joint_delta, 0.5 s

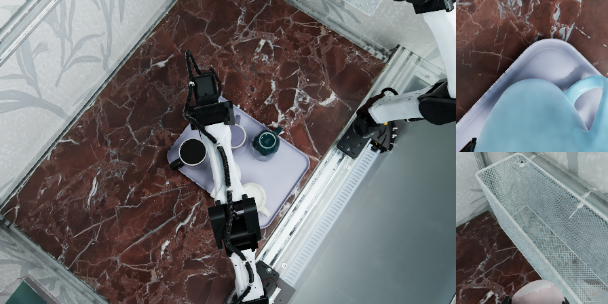R joints -15 74 106 -68 20 13, 285 -443 422, 64 -53 -55, -63 -78 1, 31. L joints -41 131 116 -55 2 4, 391 -49 80, 22 -24 -95, -72 -69 1, 78. Camera 167 168 1040, 12 -16 -98, -81 -58 -1

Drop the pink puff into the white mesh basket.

R302598556518317387493 L500502543448501500516
